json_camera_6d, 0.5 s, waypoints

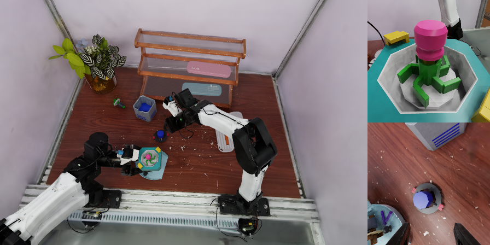R -61 15 907, -57 28 78, 70 -34 63, 49. L -131 145 739, 97 12 22, -2 91 -41, 58. Camera 883, 2 -51 -86
{"right": {"position": [-0.061, 0.015, 0.907], "rotation": [-0.440, -0.898, 0.006, 0.698, -0.337, 0.631], "gripper": 0.049}, "left": {"position": [-0.131, 0.145, 0.739], "rotation": [0.248, -0.391, -0.887, -0.023, 0.913, -0.408], "gripper": 0.058}}

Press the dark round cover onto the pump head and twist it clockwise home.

{"right": {"position": [-0.117, 0.037, 0.920], "rotation": [-0.619, -0.635, -0.462, 0.444, -0.768, 0.462], "gripper": 0.050}, "left": {"position": [-0.134, 0.157, 0.749], "rotation": [0.300, -0.471, -0.830, -0.027, 0.865, -0.501], "gripper": 0.018}}
